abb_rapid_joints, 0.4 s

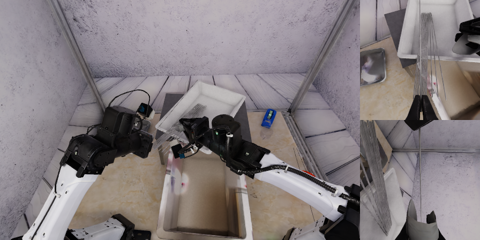R joints 55 87 80 -3 4 -89, 294 90 377, 64 75 -16, 10 13 99, 21. L joints -26 61 91 -72 -2 -2, 231 198 367, 68 -30 -67, -40 -92 1, 2. Camera -150 43 883, 67 9 -74, 9 -100 -4
T_ROB_R: MoveAbsJ [55.5,87.2,80.4,-3.1,3.9,-89.2], vmax, fine, tool0;
T_ROB_R: g_MoveTo 20.7;
T_ROB_L: MoveAbsJ [-26.1,61.1,91.0,-71.9,-1.6,-2.1], vmax, fine, tool0;
T_ROB_L: g_MoveTo 2.0;

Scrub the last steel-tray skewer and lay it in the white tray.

T_ROB_R: MoveAbsJ [55.5,87.2,80.4,-3.2,3.9,-89.2], vmax, fine, tool0;
T_ROB_R: g_MoveTo 18.0;
T_ROB_L: MoveAbsJ [-29.8,59.6,91.7,-72.9,-0.9,-0.8], vmax, fine, tool0;
T_ROB_L: g_MoveTo 0.0;
